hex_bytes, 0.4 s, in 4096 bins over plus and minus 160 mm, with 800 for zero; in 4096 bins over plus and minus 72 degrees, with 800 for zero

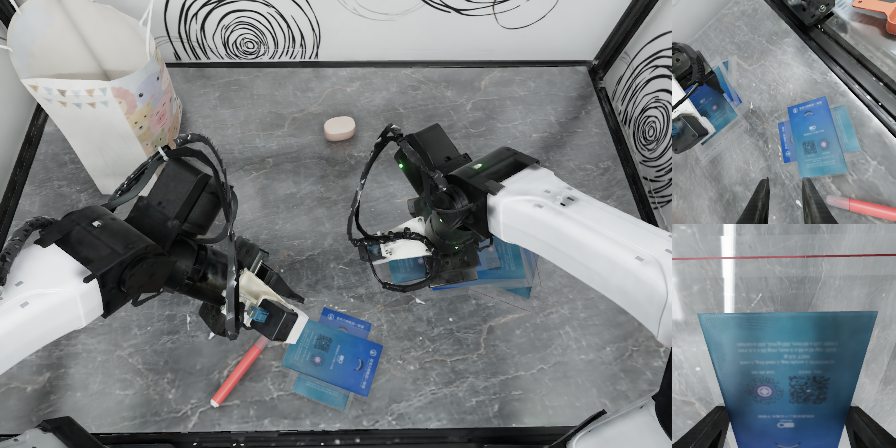R 154 630 295, 3 98 19, -19 -18 96, 79. L -50 552 179, 72 69 -9, -45 37 -81, 24. Camera 721, 1 88 47, 100 -1 0

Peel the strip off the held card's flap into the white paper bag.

B6072A58A64D7F841B4C6800800800800800800BDA
